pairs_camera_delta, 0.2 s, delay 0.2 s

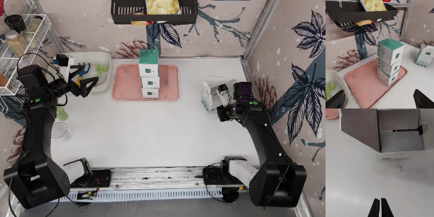R 269 17 848, -11 6 99, 96 -27 12, 2. L -292 -135 725, 66 -52 54, 74 56 -37, 88. Camera 867, 1 -53 -85

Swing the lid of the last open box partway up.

R: position x=-47 y=-18 z=-24 rotation rx=-3.9 ry=+6.2 rz=-2.2 grip=+1 | L: position x=+0 y=+0 z=+0 grip=+1
